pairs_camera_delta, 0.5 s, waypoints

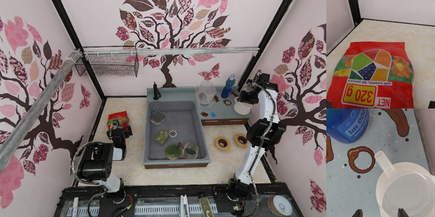R 522 -54 919, 0 19 98, 98 19 -4, 37. L -294 128 939, -30 -48 83, 95 -21 22, 95. Camera 885, -1 -64 -77

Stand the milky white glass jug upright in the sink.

R: position x=-2 y=+7 z=+44 rotation rx=+0.5 ry=-1.6 rz=-1.6 grip=+1 | L: position x=+0 y=+0 z=+0
